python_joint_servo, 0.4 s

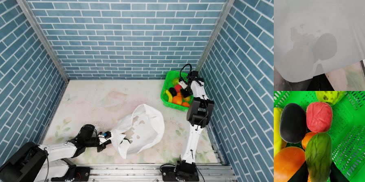R joints -15 135 121 -56 -1 -37, 523 -442 69, 32 -7 -94, 34 -92 18, 41. L joints -28 73 9 20 38 32, 173 92 35, 21 -81 -55, -97 -23 -3, 0. Camera -115 -55 880, 64 -1 -77, 0 -100 1
right.servo_j([-0.259, 2.363, 2.110, -0.978, -0.012, -0.637])
right.gripper.move(0.041)
left.servo_j([-0.492, 1.274, 0.160, 0.349, 0.660, 0.563])
left.gripper.move(0.000)

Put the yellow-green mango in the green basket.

right.servo_j([-0.268, 2.370, 2.082, -0.953, -0.027, -0.612])
right.gripper.move(0.062)
left.servo_j([-0.497, 1.277, 0.151, 0.321, 0.647, 0.556])
